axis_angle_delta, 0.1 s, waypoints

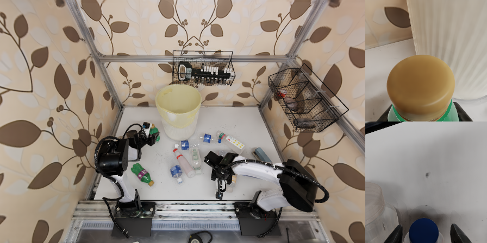R 148 -141 38, 7 -4 -100, 26 97 -2, 51. L 427 248 94, 82 -48 -30, -50 -86 2, 57. Camera -132 56 891, 63 1 -78, 0 -100 -1

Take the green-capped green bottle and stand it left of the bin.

right position: 0.3 0.3 -0.4; rotation: 0.43 -0.67 -0.60 1.6; gripper: 5.0
left position: -0.2 -0.1 -0.2; rotation: 0.03 -0.80 -0.60 0.9; gripper: 4.7
